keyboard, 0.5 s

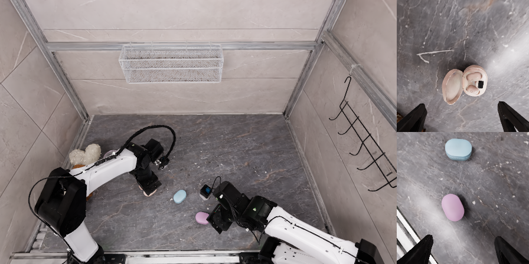R 67 783 272, -38 87 31, 62 0 78, 76. L -217 815 406, -11 99 10, 68 15 -71, 90. Camera 891, 0 77 64, 100 0 0

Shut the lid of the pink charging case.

L> f35 w1 e1 x5
